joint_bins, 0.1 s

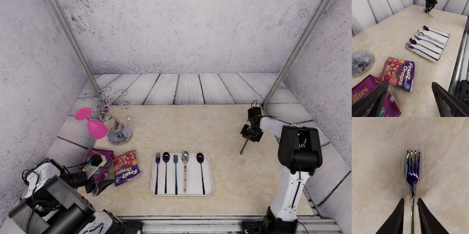R joints -5 123 85 -36 9 29, 456 -370 22, 26 -18 -95, -59 -81 -1, 27. L joints 53 84 52 -81 51 119, 199 355 151, 46 -68 -57, -82 -57 0, 84. Camera -60 63 800, 66 0 -75, 0 -100 -1

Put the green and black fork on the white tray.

128 128 128 128 128 128 73 128 128 128 128 128 128 229
